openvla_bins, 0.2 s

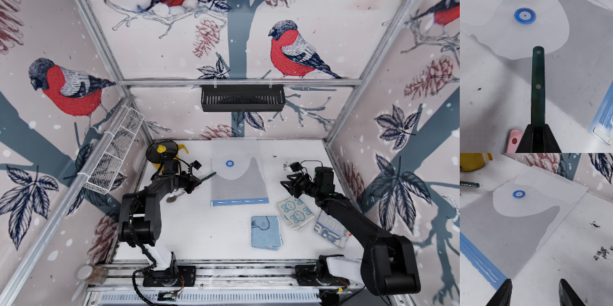R 260 126 861, -57 -17 80, 75 -51 43, 42. L -157 147 945, 59 12 80, 65 51 -56, 12. Camera 897, 0 -64 -77

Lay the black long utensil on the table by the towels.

98 130 123 123 94 82 117 165 136 112 133 157 163 0
